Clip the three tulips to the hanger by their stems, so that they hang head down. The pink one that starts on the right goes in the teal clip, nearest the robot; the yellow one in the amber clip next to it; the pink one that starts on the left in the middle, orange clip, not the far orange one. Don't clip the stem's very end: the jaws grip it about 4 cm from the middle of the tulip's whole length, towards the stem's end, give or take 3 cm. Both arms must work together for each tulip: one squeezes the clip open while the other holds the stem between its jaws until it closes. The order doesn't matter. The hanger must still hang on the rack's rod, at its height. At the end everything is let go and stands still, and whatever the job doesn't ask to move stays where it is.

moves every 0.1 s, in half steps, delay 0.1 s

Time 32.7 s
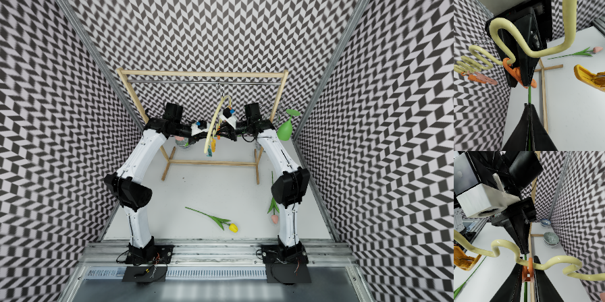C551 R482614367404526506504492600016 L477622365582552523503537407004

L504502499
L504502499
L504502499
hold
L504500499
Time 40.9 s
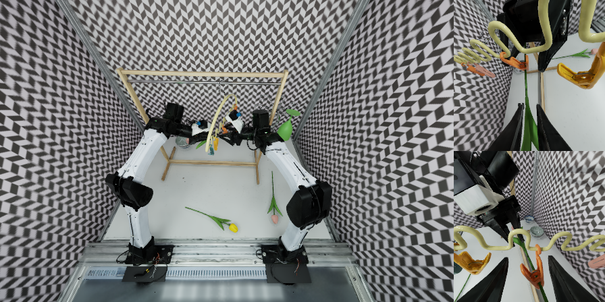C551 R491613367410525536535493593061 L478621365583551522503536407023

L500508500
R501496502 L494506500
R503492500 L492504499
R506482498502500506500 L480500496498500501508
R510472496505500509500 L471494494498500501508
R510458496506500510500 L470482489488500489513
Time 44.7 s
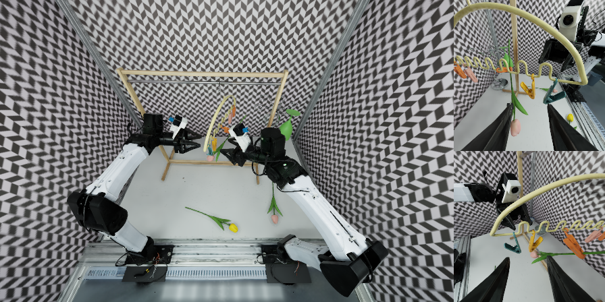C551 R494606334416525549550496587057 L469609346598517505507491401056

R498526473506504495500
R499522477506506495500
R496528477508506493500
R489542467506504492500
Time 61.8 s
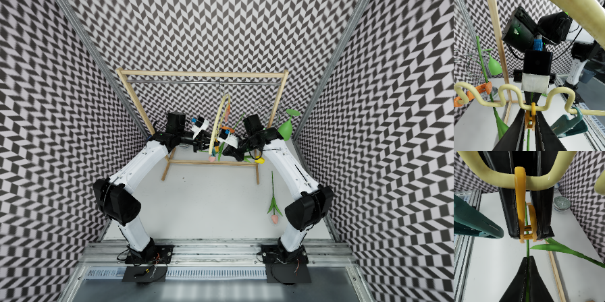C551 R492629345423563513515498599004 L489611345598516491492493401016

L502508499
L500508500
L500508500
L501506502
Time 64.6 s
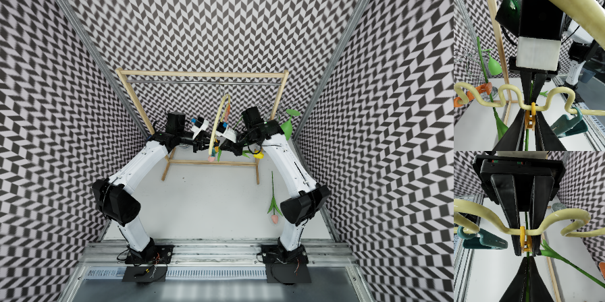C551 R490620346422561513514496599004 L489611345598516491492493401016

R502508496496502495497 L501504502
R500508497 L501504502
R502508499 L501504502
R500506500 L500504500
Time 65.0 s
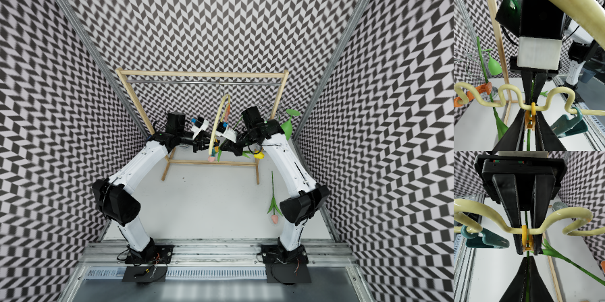C551 R490620345423562512514497599004 L489611345598516491492493401016

R500506500 L500504500
L501504502
L501504502
L501504502
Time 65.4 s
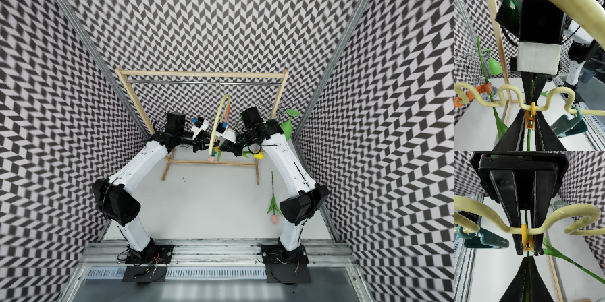C551 R490621345424563513515498599004 L489611345598516491492493401016

L501504502
L501504502
L501504502
L501504502
L501504502493500501508
L501506504490500501500
L501506507483500502514
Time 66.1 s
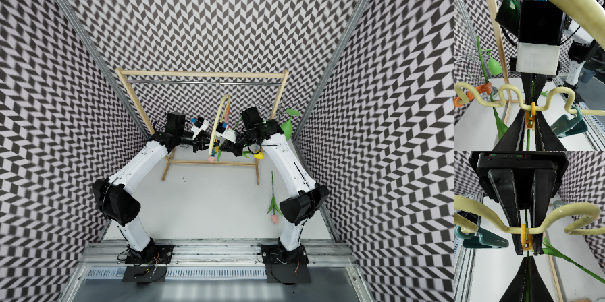C551 R490621345424563513515498599004 L489611345598516491492493401016

L502508509476500503500
L501504510472502501500
R500494506 L500476506480502499495
R498486507505500506497 L498466510483500496504
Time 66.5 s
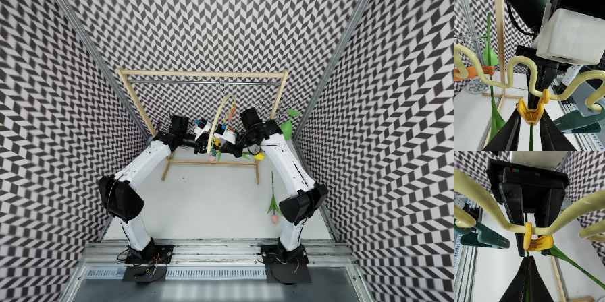C551 R490623344425566511515500599004 L489617345597518487492474404027

R497486505505500506497 L498466513486498496500
R497486505505500506497 L498466515499498496510
R495486504505500506497 L498466513509498495506
R497486503505500506497 L498462513527500492517
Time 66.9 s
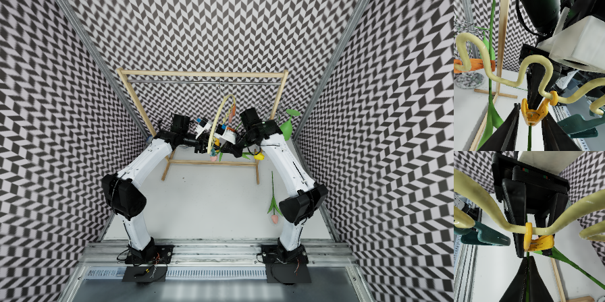C551 R490623345425565511515500599003 L489617347597518486493465407040

R496484501505500506497 L498460510543500492514
R498484501504500505497 L494458508545500490510
R500484500 L491458508540498491500
R502484499 L484456509537498491508
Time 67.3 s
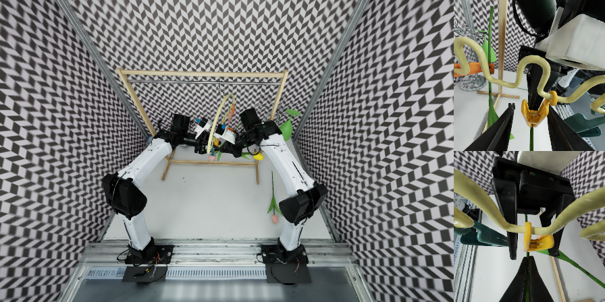C551 R489623345424564511515500599004 L489617347597518486491471405053

R500484500 L480454507536498492507
R499484498 L477454504536498492500
R500484500 L474452504533498492500
R502486499 L471450507532496494500
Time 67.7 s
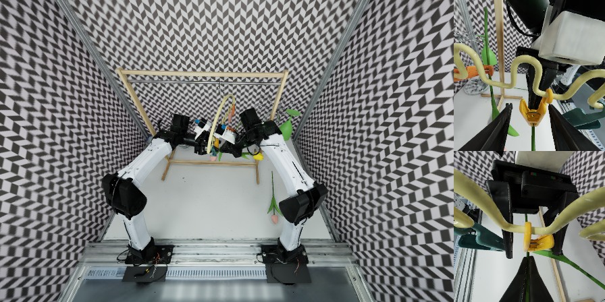C551 R489623345424564511515500599004 L488617347597518485489478403060

R500486500 L468450506532496494500
R500486500 L474452507529494493500
R500486500 L478452506527494495500
R500486500 L484452506524494495500
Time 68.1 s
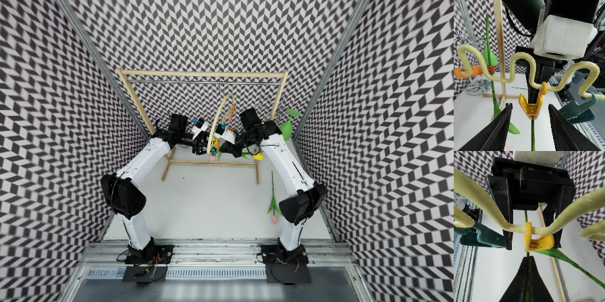C551 R489623345424564512515500599003 L486617347597518486489481402060

R502488499 L486454505524496495500
R502490499 L487456506523496496500
R500490500 L487456506523494496500
R500492500 L487458506520494496500
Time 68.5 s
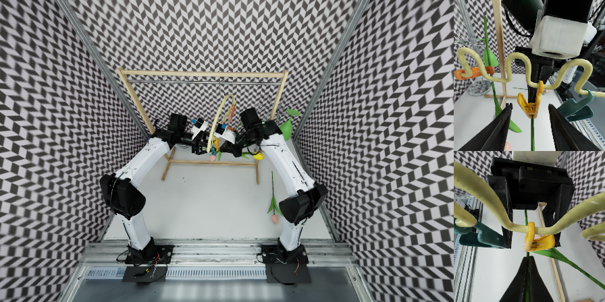C551 R489621345424563512515498599004 L485615347598518487490484402060

R500496497 L491466505517496495500
R502504496 L498476504513498497500
R502512499 L501486504509500498500
R502518499495500497497 L503492503507500499500
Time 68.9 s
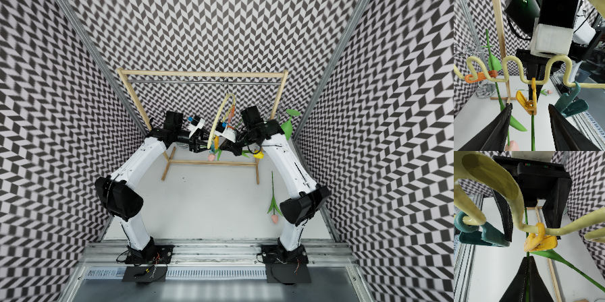C551 R489619345423562514515496599004 L484612347598517489491489401060

R500518497495500497497 L503494503
R502520496493500495497 L503498503
R502520496493500495497
R502520496493500495497
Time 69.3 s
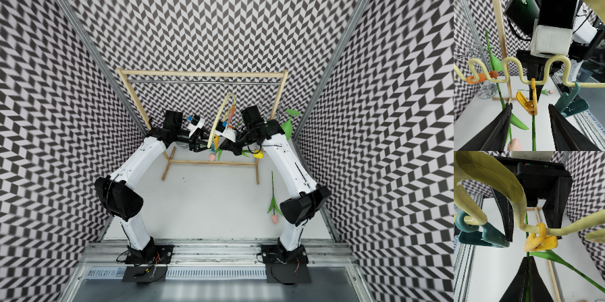C551 R489618345422561514515496599004 L484611347598517490492491401060

R502520496493500495497
R503520497493500495497
R503520497495502494497
R504520499495502494497
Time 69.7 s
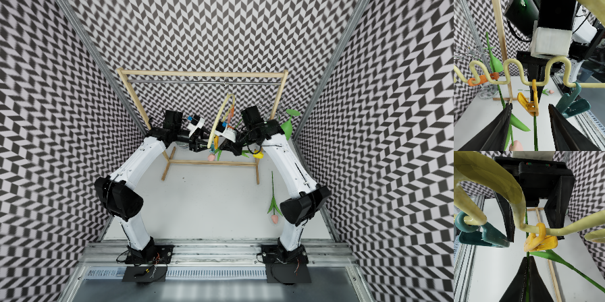C551 R489619345422561513514497599004 L484611347598517490492492401060

R503516500495502494497
R504510502
R503508503
R504506505
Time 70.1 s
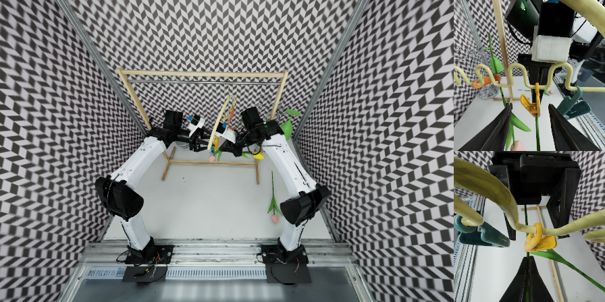C551 R489620344423562512514498599004 L484612348598517490492492401060

R501506504
R501506504
R500504506
R500504506
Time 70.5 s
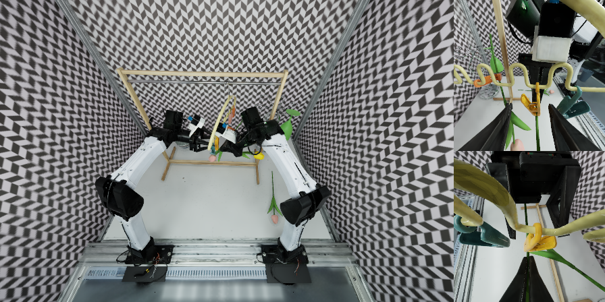C551 R490620344423563513515498599004 L484612348598517490492492401060

R498504504
R497506505
R497506505
R497506505 L504496499
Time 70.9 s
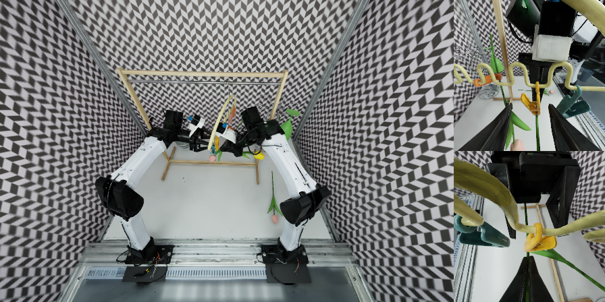C551 R490621345424563513515498599004 L484612348598517490491492401060

R497504503 L510496499497502500500
L521494500494504500500
L530494501493506501500
L527498498490506501500
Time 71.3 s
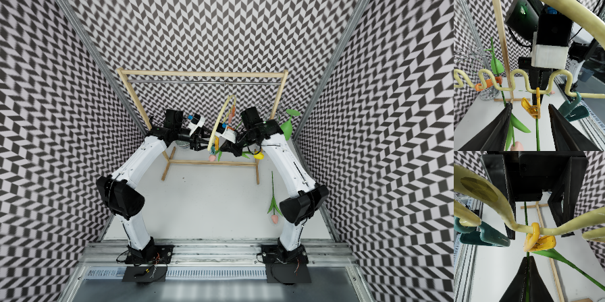C551 R489621345424563512515499599004 L486610349598517489490493401060

L522500494489504502500
L516504494487502503500
L510504494487502503500
L508506493487502503500
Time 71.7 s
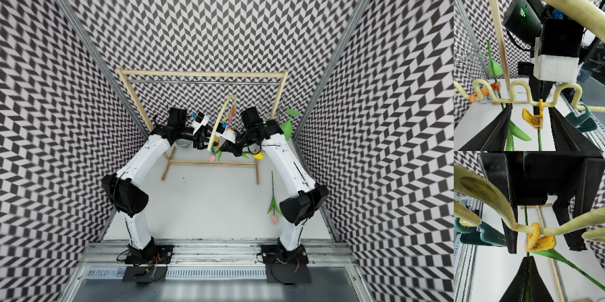C551 R489621345424563513515498599004 L489609349598516487488492401060

L505508493487500503496
L502508493487500503500
L502508493487500503491
L502508493487500503493
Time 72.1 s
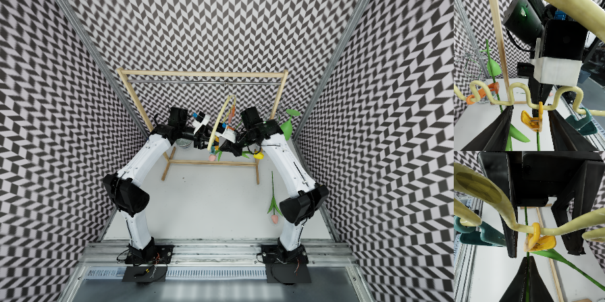C551 R489621345423563513515498599004 L489609349598517487488489401054

L502506493489500502488
L503504495493500501492
L502504496496500501495
L500504497
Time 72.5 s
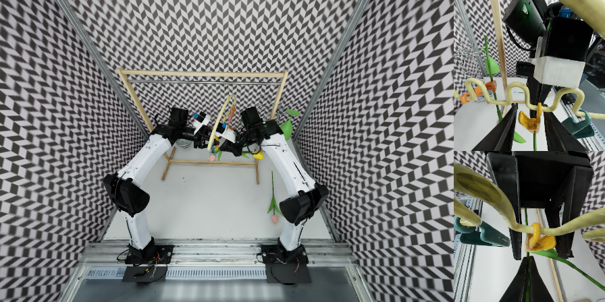C551 R489621345423563513515498599004 L490610348598517486488485402042

hold
hold
L499500498500500500489
L497496497502500499490
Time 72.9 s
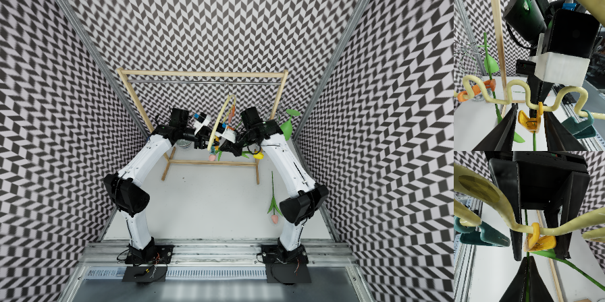C551 R489621345423563513515498599004 L490611348597517486488484402037

L498496494504504499488
L498494491507508499493
L498494489509508498490
L499498493509506498493
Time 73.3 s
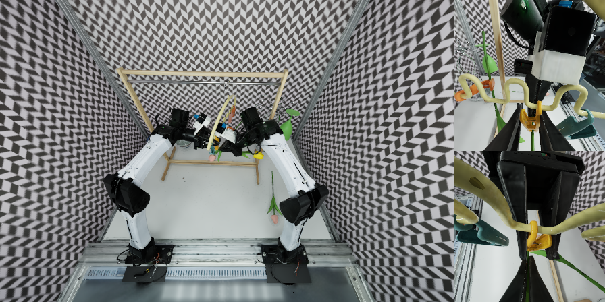C551 R489621345423563513515498599004 L489610347597517484487484402024

L499504493510504496489
L499506496511504498492
L499506493511502498489
L498506494506500500490
